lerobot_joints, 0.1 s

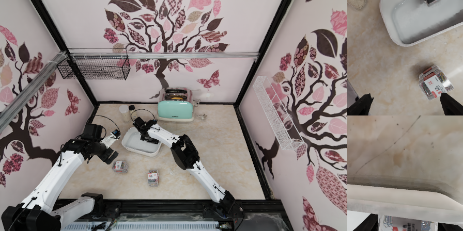R joints 47 149 132 -59 14 60, 403 84 26, 34 2 -94, -22 -97 -10, 69. L joints -5 63 54 -56 1 34, 250 277 167, 41 -5 -91, -59 -77 -23, 92. Camera -117 -63 890, 64 0 -77, 0 -100 0
{"right_j1.pos": 47.5, "right_j2.pos": 149.2, "right_j3.pos": 132.4, "right_j4.pos": -58.7, "right_j5.pos": 13.6, "right_j6.pos": 59.7, "right_grip.pos": 74, "left_j1.pos": -5.3, "left_j2.pos": 63.5, "left_j3.pos": 53.5, "left_j4.pos": -56.0, "left_j5.pos": 0.5, "left_j6.pos": 33.7, "left_grip.pos": 99}

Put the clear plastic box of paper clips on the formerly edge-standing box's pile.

{"right_j1.pos": 47.5, "right_j2.pos": 148.7, "right_j3.pos": 132.9, "right_j4.pos": -59.5, "right_j5.pos": 13.4, "right_j6.pos": 59.7, "right_grip.pos": 54, "left_j1.pos": -5.3, "left_j2.pos": 63.5, "left_j3.pos": 53.5, "left_j4.pos": -56.0, "left_j5.pos": 0.5, "left_j6.pos": 33.7, "left_grip.pos": 100}
